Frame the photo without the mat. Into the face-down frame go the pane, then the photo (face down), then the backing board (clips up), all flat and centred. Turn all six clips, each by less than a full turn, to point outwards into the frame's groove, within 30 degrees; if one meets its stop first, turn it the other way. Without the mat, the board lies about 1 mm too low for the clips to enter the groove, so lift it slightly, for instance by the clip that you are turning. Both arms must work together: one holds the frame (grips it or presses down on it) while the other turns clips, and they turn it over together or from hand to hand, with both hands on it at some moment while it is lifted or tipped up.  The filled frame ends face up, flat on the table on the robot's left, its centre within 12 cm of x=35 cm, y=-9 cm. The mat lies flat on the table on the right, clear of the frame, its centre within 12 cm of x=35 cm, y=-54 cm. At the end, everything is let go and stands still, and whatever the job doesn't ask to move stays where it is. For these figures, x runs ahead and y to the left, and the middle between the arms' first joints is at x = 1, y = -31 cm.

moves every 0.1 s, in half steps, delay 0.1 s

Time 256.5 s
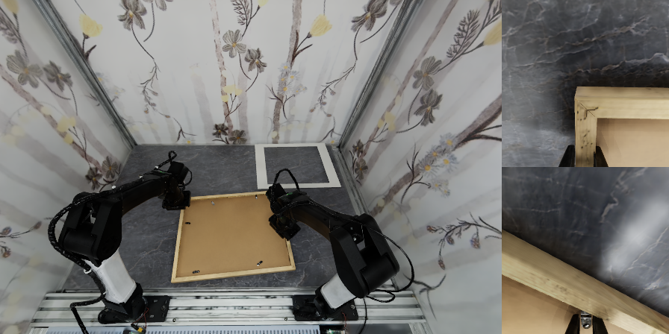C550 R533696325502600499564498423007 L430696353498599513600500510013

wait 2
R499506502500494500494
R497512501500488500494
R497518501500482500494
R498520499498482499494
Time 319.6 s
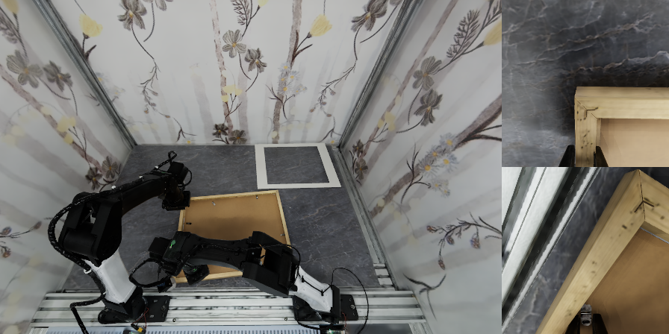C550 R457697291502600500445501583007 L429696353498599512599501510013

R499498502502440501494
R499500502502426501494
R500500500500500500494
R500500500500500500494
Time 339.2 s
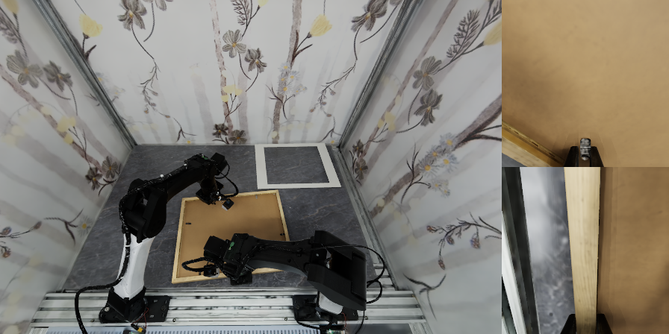C550 R495697290501600501490499599013 L461697360499600498442498418008

L502498505502396501494
L502496505502368501494
L500496504502354501494
L500498504502348501494
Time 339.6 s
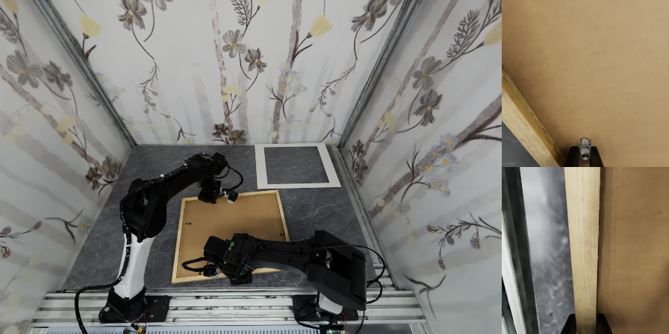C550 R495697290501600501490499599013 L461697361499600498483498401008

L501498503502346501494
L501498503502386501494
L499498502500426500494
L499498502500460500494
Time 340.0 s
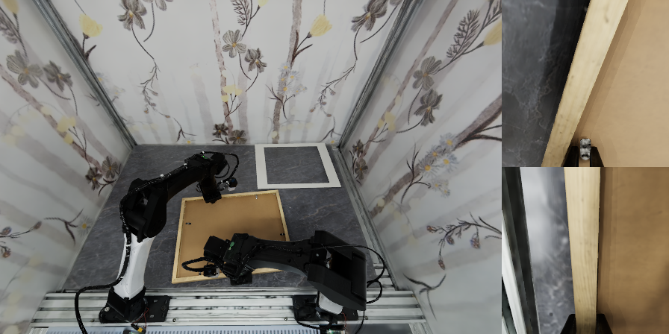C550 R495697290501600501490499599013 L461697361499600498545499411008

L499498502500478500494
L500498500500488500494
L500498500500492500494
L500498500500476500494
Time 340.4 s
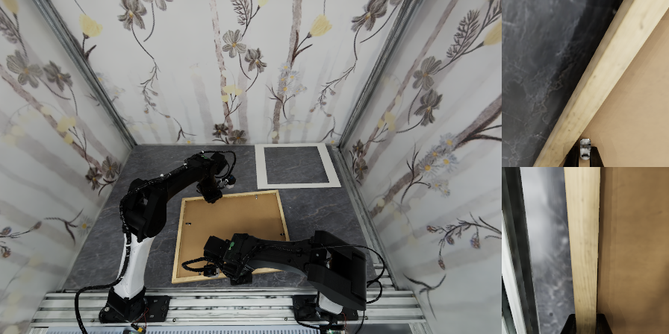C550 R495697289501600501490499599013 L461697361499600498555499416008

L500498500500460500494
L500498500500448500494
L500498500500442500494
L500498500500438500494
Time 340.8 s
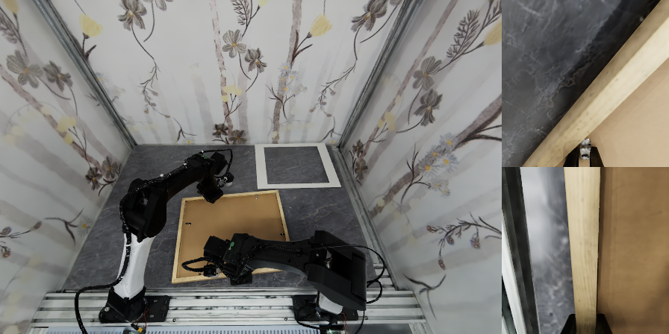C550 R495697289501600501490499599013 L461697361499600498567500426008

L500500500500436500494
L501498498500434500494
L501498498500434500494
L501498498500434500494
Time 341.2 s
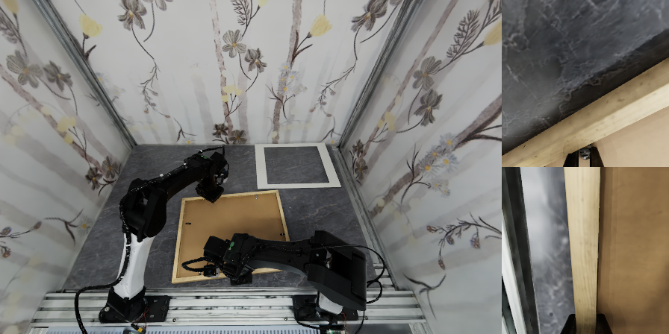C550 R495697289501600501490499599013 L461697362499600498588500453008

L503498499500434500494
L503500499500434500494
L503498499500434500494
L503498499500436500494
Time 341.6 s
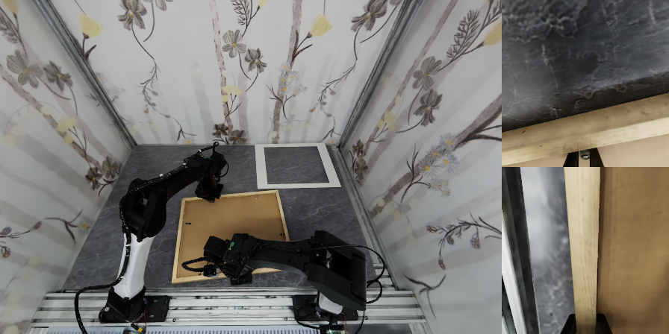C550 R495697289501600501490499599013 L460697362499600498599501484008

L503498497500436500494
L503498497500454500494
L505498498500472500494
L505500498500488500494
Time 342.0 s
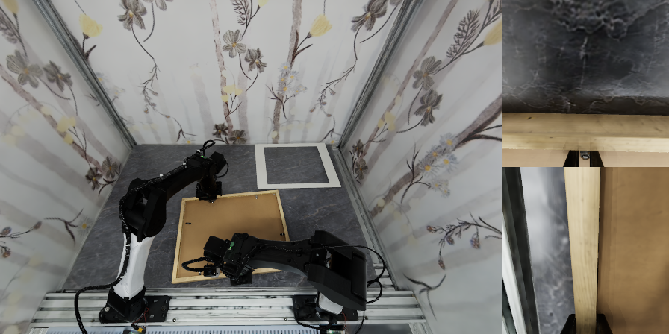C550 R495697289501600501490499599013 L460697362499600498599501512008

L505498498
L505498498
L505498498
L505498498
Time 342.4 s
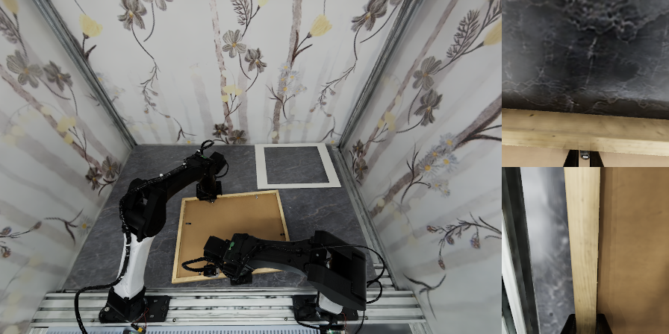C550 R495697289501600501490499599013 L460697362499600498599501517008

L504498500
L504498500
L503498497
L503500497
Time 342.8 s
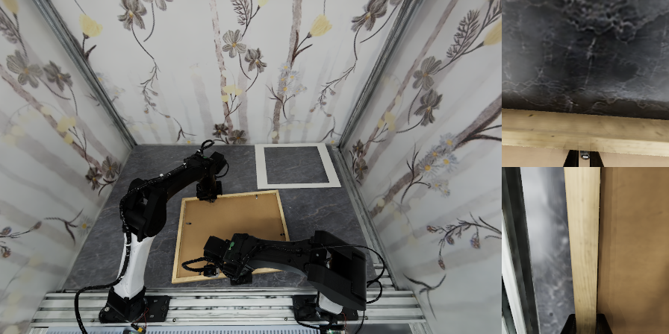C550 R495697289501600501490499599013 L460697362499600498599502517008

L503500499
L503498499
hold
hold
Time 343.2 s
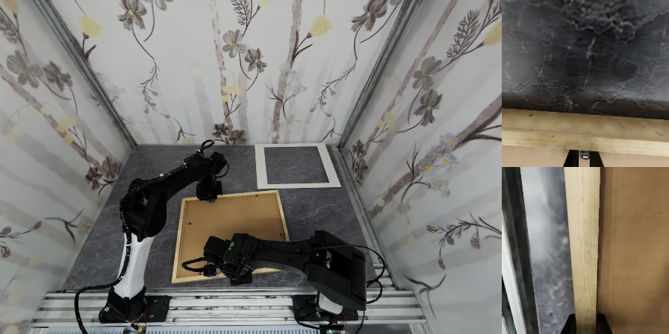C550 R495697289501600501490499599013 L460697362499600498599502517008

hold
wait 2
L501498498500500500514
L501498498500500500510
L501498498501500498508
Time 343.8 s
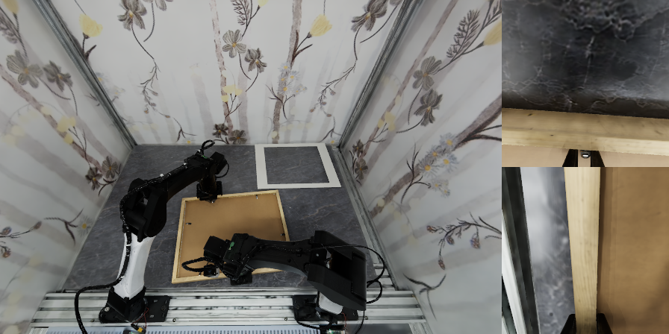C550 R495697289501600501490499599013 L461697361498600497599502516014

L498500510
L497486516507496494500
L500474515510498493500
L502460514512498492500
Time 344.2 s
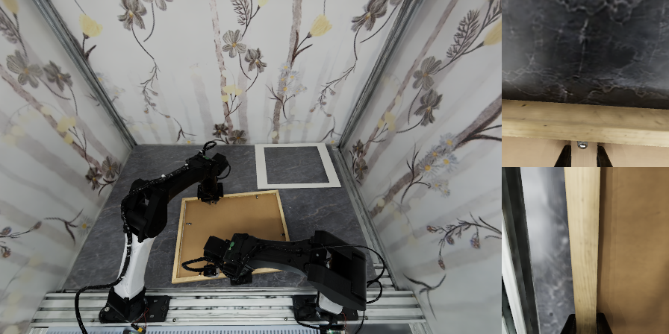C550 R495697289501600501490499599013 L461697360497600496599503515018

L504448515516498490500
L484452493515512491500
L461464469514526493500
L457482465509526495500
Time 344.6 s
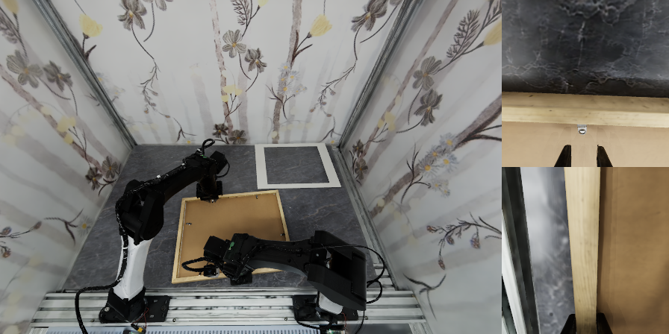C550 R495697289501600501490499599013 L461693358499600499599501512018

L451490467511532496500
L451496472511536494500
L458496472511534496500
L456492471511536494500
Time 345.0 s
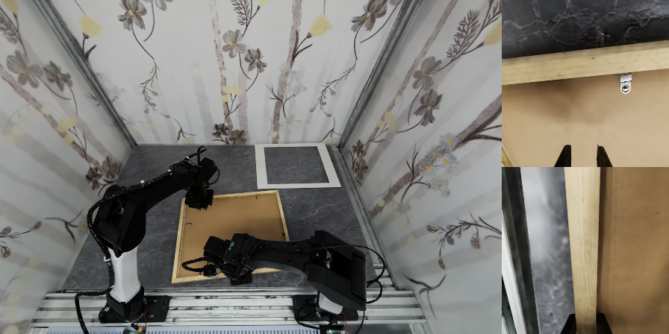C550 R495697289501600501490499599013 L452692349499600498600501496018

L459492475513538495500
L459496470511536496500
L462496476511532496500
L470496484511528496500
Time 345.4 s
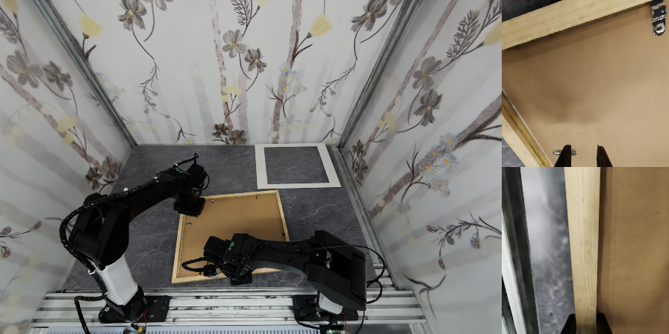C550 R495697289501600501490499599013 L446692342500600499598500481018

L473498486510524498500
L477498492510520498500
L480498495510516498500
L482500496508512497500
